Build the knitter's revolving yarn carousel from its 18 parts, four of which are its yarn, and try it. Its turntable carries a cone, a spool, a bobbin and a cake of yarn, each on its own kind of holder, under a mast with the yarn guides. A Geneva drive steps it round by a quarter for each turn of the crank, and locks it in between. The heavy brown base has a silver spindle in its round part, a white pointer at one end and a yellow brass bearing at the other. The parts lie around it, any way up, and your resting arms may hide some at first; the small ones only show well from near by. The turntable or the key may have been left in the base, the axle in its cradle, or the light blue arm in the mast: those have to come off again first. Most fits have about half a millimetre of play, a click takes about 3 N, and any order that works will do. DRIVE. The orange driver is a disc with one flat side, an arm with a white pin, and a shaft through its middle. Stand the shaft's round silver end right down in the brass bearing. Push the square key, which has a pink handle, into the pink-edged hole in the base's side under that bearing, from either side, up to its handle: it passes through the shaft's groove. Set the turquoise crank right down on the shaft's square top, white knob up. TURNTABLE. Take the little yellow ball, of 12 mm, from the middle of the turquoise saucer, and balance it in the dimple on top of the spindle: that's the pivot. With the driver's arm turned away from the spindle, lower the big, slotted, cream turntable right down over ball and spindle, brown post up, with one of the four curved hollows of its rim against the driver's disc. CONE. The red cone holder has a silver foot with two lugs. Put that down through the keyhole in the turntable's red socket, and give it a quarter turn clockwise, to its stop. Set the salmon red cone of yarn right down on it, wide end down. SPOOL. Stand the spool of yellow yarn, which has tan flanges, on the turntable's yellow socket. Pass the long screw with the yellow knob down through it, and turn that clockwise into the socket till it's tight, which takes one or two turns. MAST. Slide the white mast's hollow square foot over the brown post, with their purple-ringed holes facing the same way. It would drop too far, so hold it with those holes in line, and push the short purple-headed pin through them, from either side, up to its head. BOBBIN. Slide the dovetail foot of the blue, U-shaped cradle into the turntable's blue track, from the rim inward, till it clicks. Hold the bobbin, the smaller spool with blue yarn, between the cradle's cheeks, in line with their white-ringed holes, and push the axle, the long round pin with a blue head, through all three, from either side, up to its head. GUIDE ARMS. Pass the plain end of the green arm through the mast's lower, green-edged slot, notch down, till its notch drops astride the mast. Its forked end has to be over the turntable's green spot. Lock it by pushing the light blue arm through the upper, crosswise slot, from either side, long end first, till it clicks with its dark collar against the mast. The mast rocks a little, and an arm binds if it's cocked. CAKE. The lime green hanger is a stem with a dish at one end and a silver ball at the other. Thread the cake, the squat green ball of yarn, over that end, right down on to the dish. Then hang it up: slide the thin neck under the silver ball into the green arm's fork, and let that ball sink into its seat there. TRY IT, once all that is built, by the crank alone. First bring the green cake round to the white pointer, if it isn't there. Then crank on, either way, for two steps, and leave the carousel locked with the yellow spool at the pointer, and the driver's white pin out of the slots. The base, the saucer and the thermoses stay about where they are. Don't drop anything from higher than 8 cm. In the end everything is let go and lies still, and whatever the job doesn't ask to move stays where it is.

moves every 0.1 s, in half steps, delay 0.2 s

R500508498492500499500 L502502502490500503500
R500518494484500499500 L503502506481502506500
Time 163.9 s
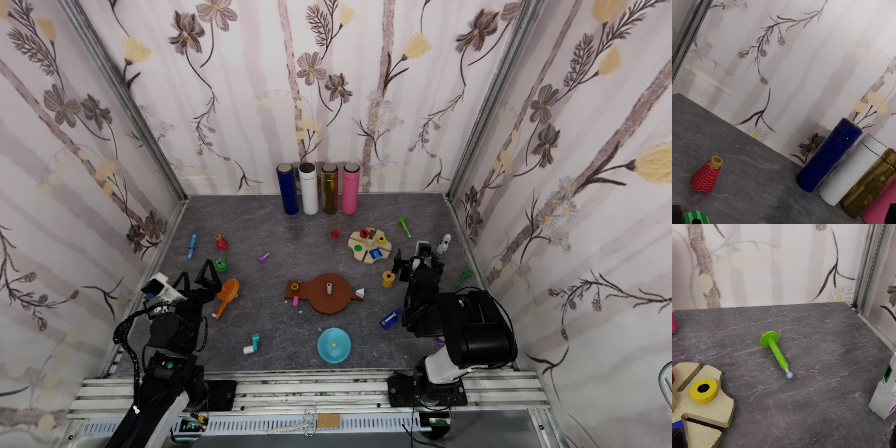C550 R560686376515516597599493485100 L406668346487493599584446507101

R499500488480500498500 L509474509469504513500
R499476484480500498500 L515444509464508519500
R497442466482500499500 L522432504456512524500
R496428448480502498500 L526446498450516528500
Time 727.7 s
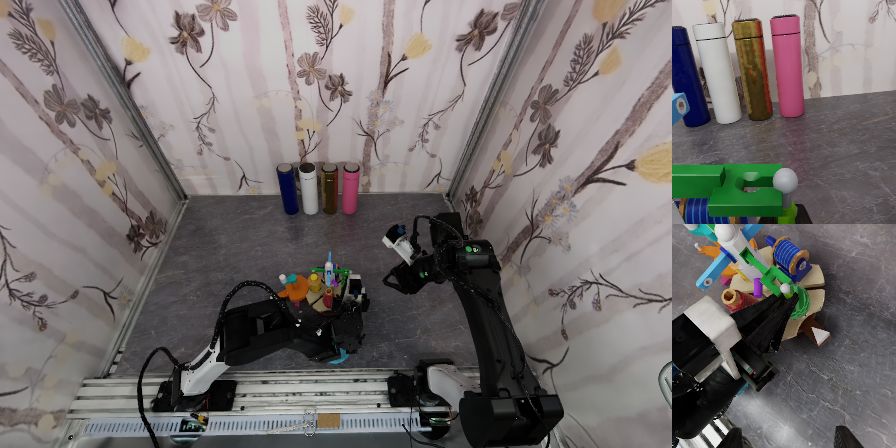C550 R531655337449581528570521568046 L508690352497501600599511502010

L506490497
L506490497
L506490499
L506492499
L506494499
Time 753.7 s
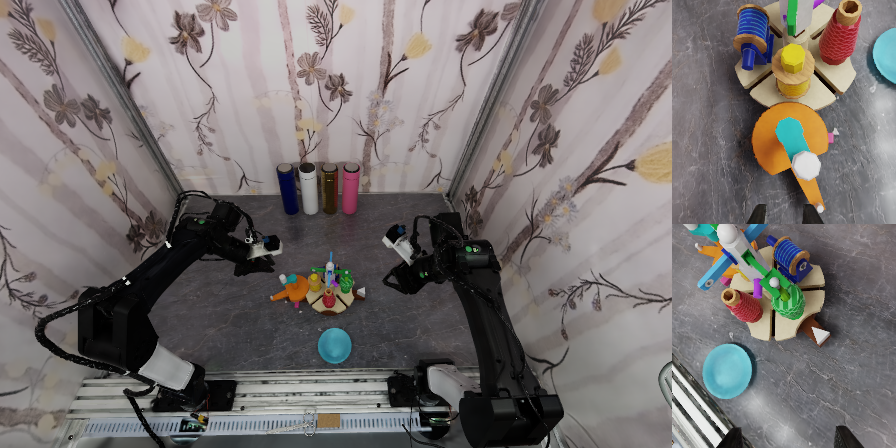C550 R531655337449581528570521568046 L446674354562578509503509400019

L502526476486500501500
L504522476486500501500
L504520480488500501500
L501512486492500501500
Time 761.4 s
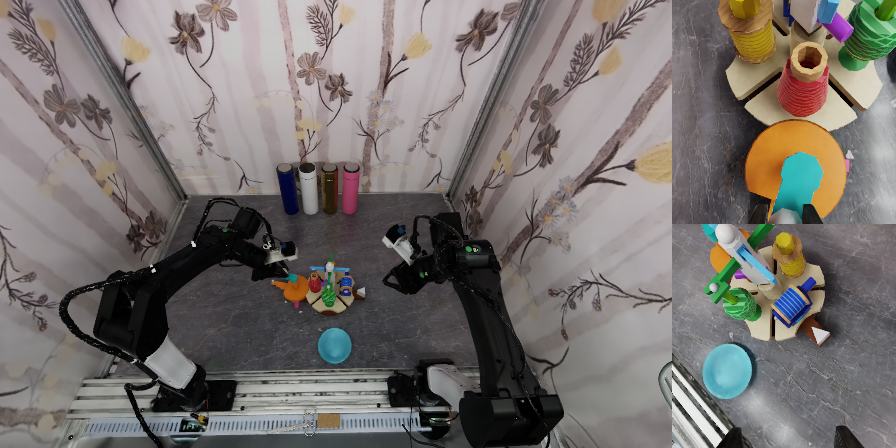C550 R531655337449581528570521568046 L454686355561579507505504400018

L556500479
L550502502504498498490
L539502515
L528504522500498500490
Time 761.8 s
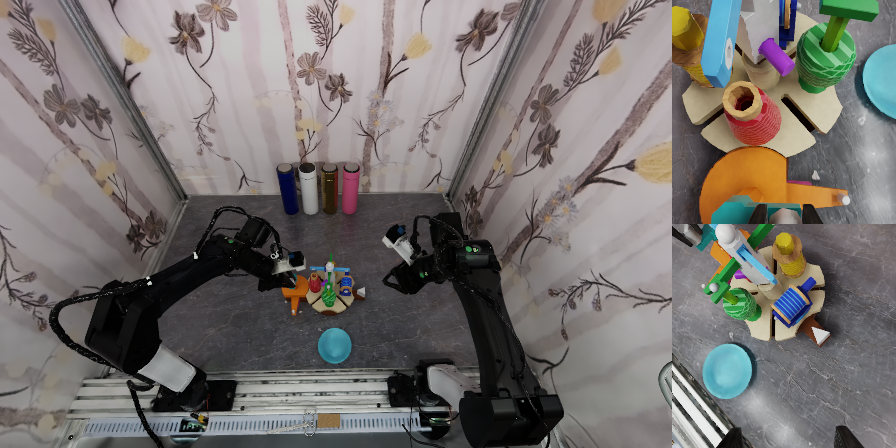C550 R531655337449581528570521568046 L461685348561579504503503400018

L524504526
L516504529
L509504531
L505504531
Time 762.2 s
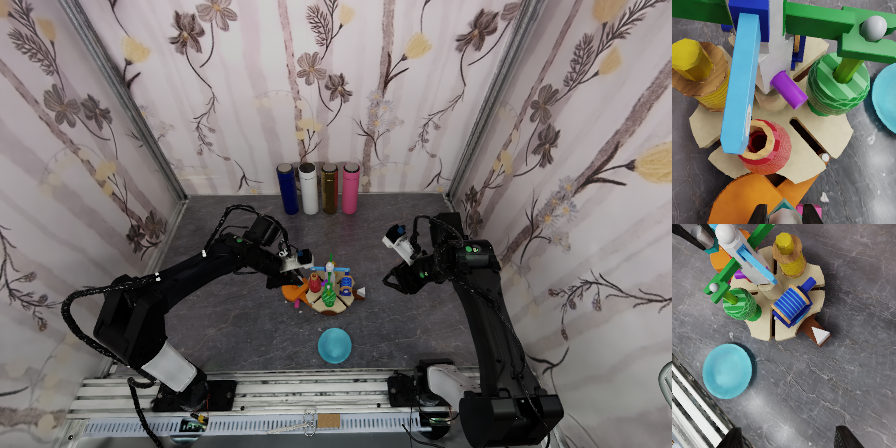C550 R531655337449581528570521568046 L466685350562579505503504400018

L501506532
L496506530500502500490
L489506531
L481504531
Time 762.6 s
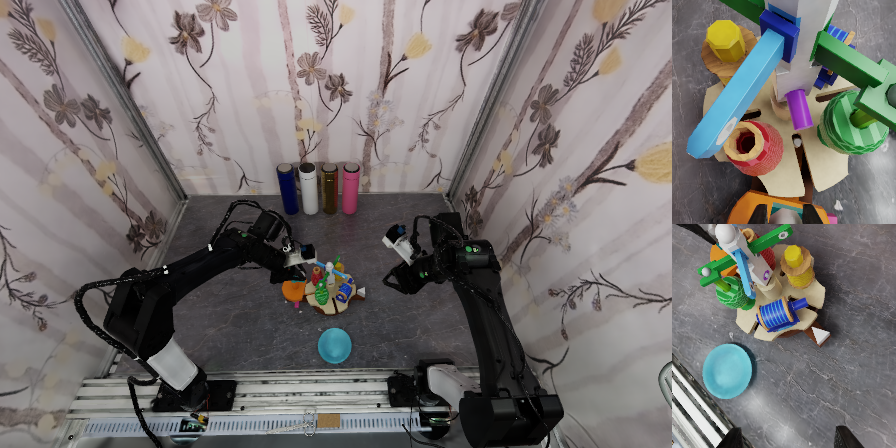C550 R531655337449581528570521568046 L468685354561579505503504400018

L475504530
L462504525
L456504516
L463504509
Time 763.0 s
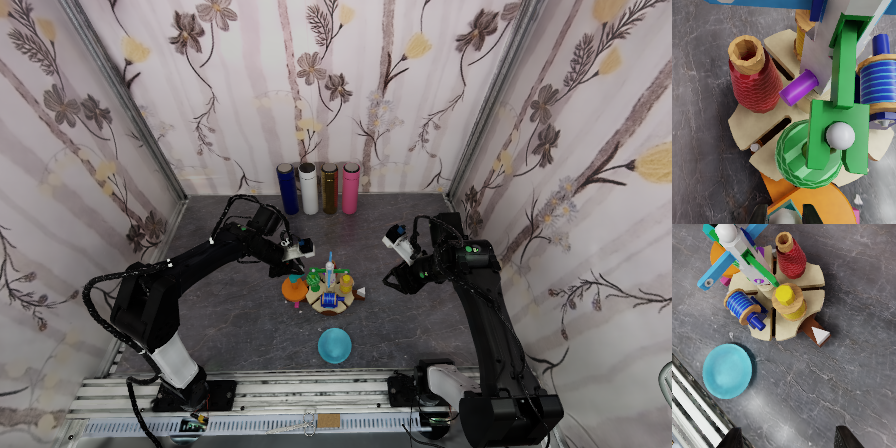C550 R531655337449581528570521568046 L465685359561579506504505400018

L470504498
L479502490498506498490
L479502488
L477502486
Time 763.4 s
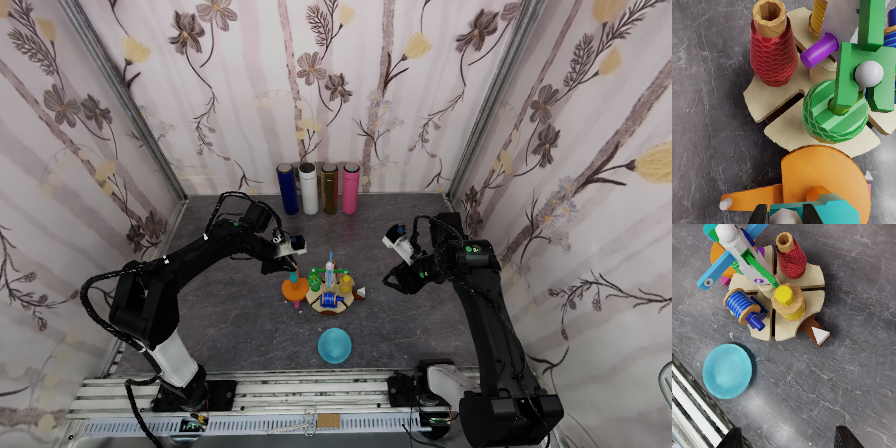C550 R531655337449581528570521568046 L460686361561579507505505400018

L479502486
L479502482
L480502478
L478502476
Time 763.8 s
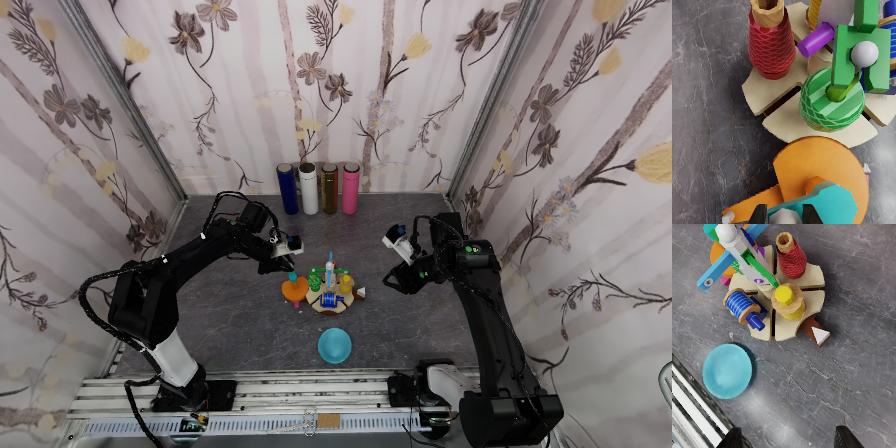C550 R531655337449581528570521568046 L458686361561579506504504400018

L480502478
L485500483
L487500485
L489500485
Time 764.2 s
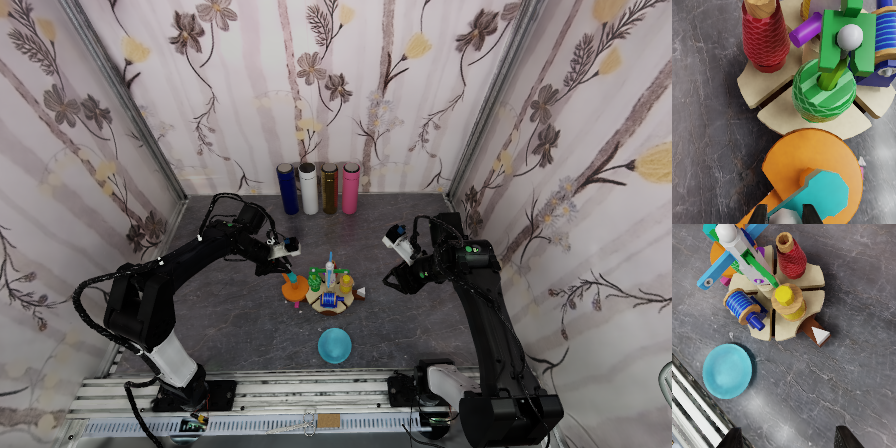C550 R531655337449581528570521568046 L456686360561579506504504400018

L489500485
L491500485
L493500487
L497500492
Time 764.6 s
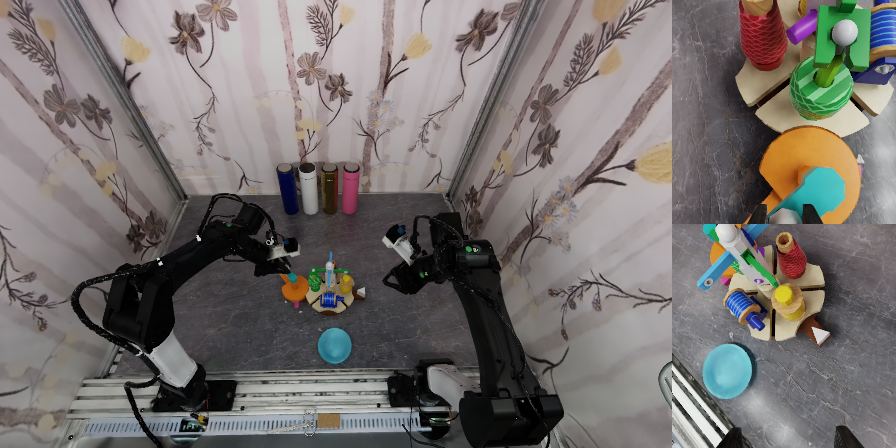C550 R531655337449581528570521568046 L455686359561579506503504400018

L498500496
hold
hold
hold
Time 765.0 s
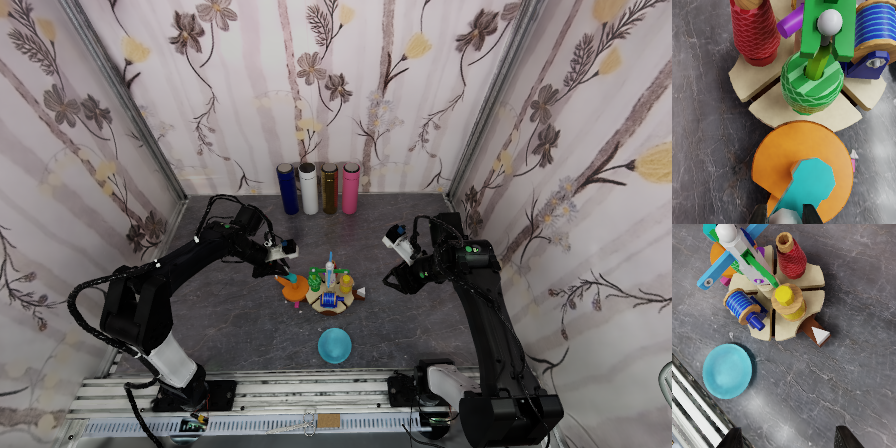C550 R531655337449581528570521568046 L455686358561579505503504400018

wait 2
L502500500500498500521
L500500500500498500521
L502500500500498500518
L502496504
L502496504
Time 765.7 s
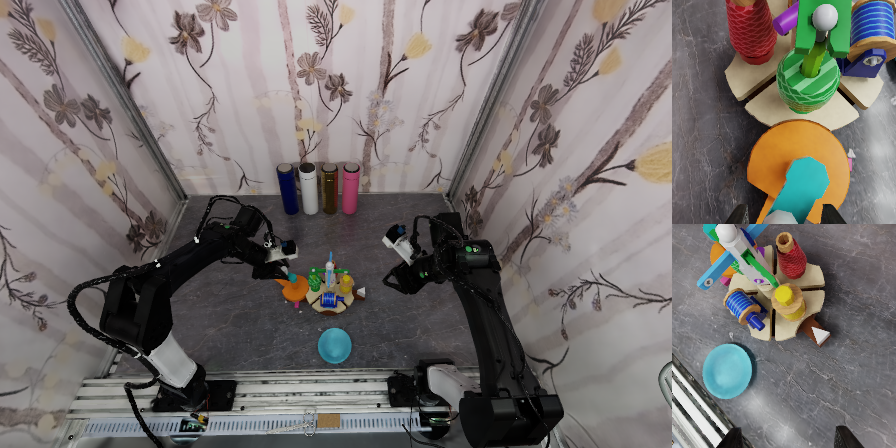C550 R531655337449581528570521568046 L454686358561579504503503400037

L502496504
L498494502
L494494498500502502500
L488488497
L482482497
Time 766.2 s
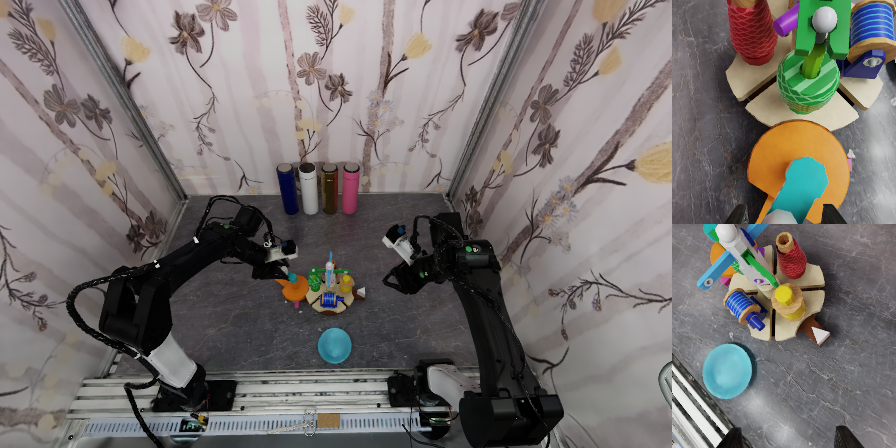C550 R531655337449581528570521568046 L454686358561579505503504400037

L478468498
L476454498502500500500
L489432487
L502420476504502498500
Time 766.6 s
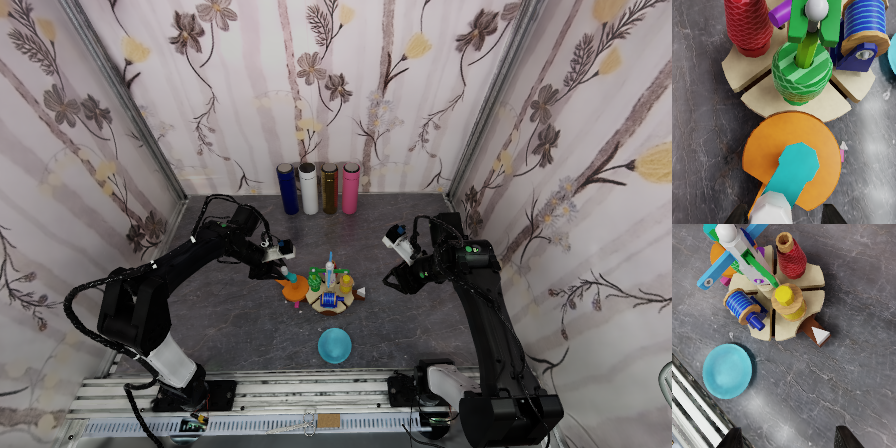C550 R531655337449581528570521568046 L452684357560580503504502400037

L508438479
L505464484
L503490490
L502500496
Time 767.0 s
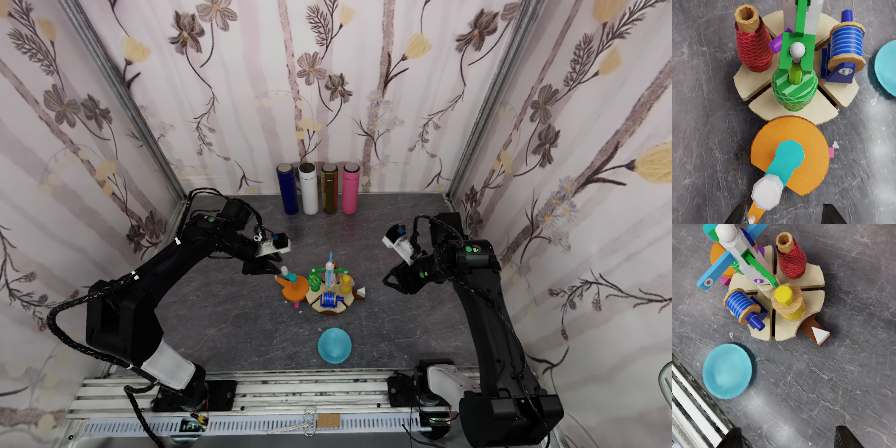C550 R531655337449581528570521568046 L451674355561579507504506400037

L504500498
L504498500
L504498500
L504498502
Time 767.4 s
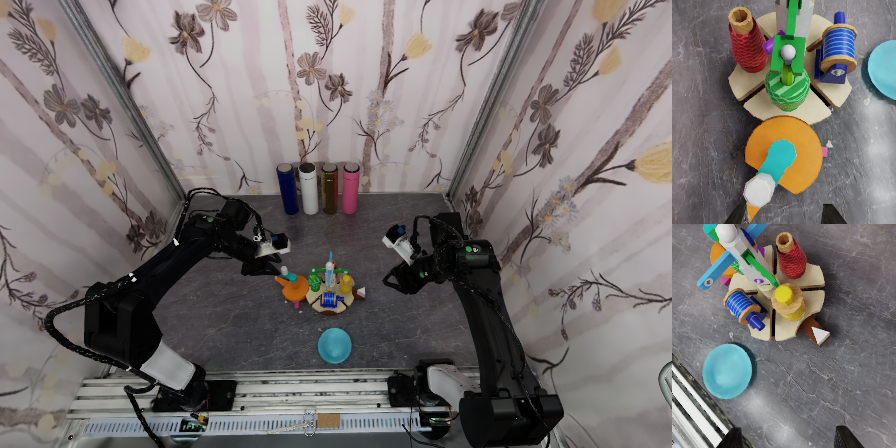C550 R531655337449581528570521568046 L451674354561579506504505400037

L504504502
L502506500
L502506500
L500504500
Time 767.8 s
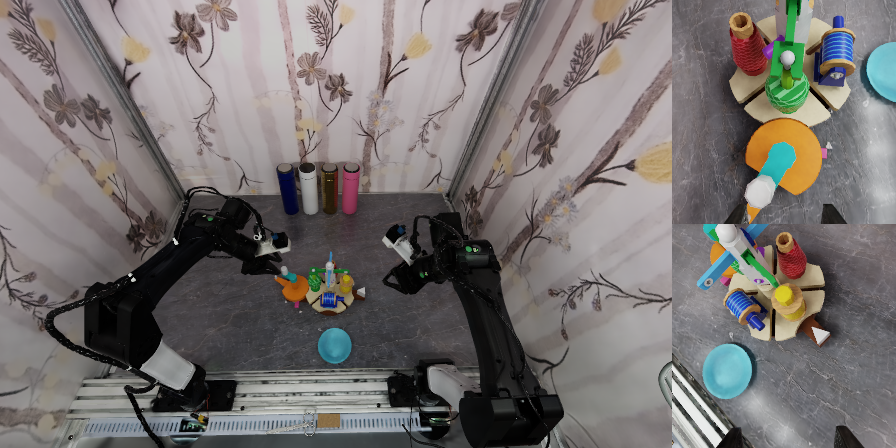C550 R531655337449581528570521568046 L451673354561579506504505400037

hold
hold
hold
hold
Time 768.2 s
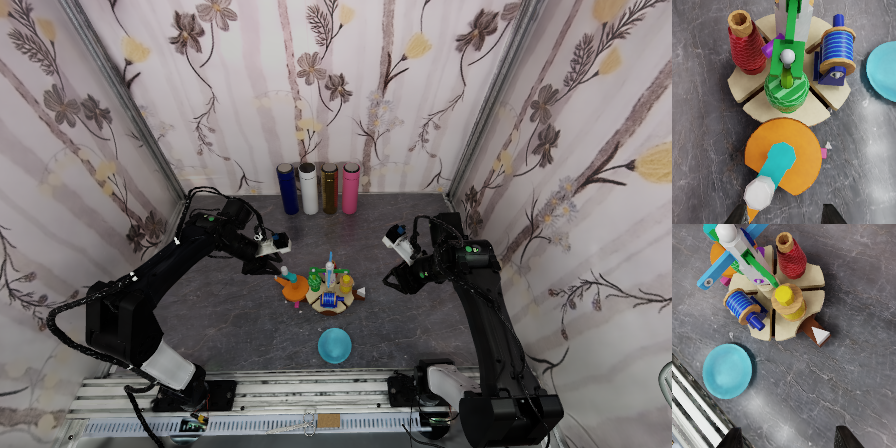C550 R531655337449581528570521568046 L451673354561579505503504400037

hold
hold
hold
hold
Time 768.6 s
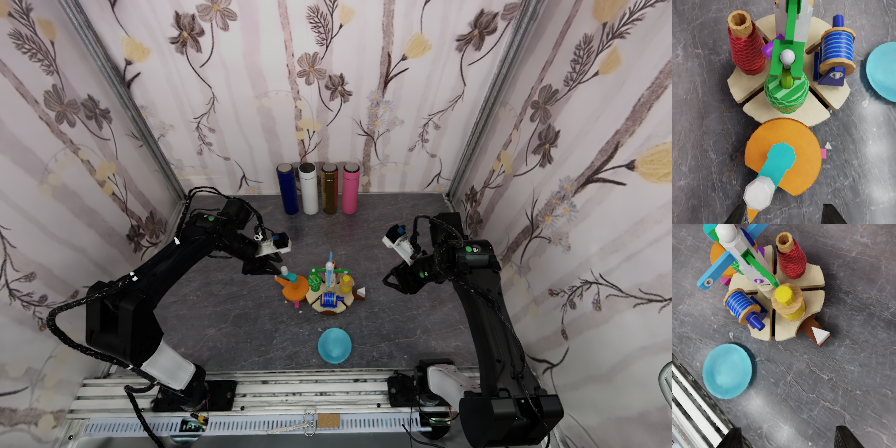C550 R531655337449581528570521568046 L451673354561579505503504400037

hold
hold
hold
hold
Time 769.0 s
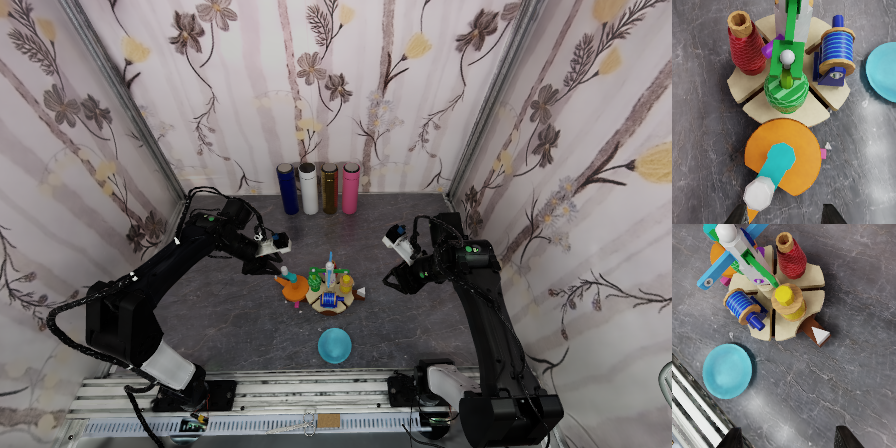C550 R531655337449581528570521568046 L451673354561579505503504400037

hold
hold
hold
hold
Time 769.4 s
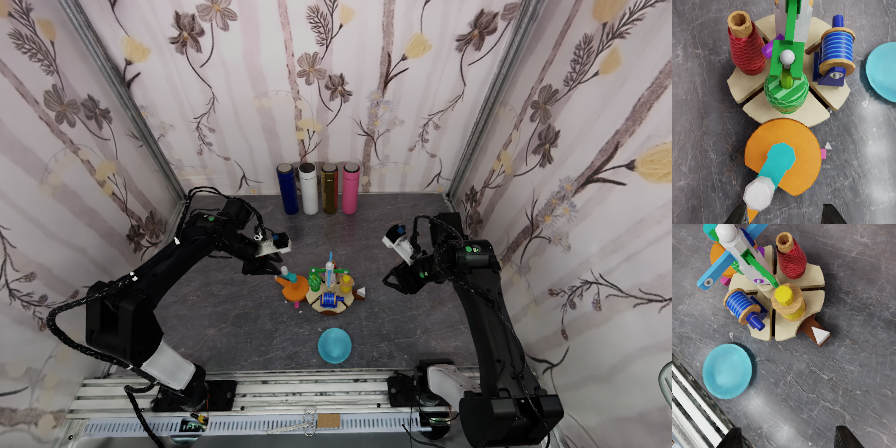C550 R531655337449581528570521568046 L451673354561579505503504400037

done
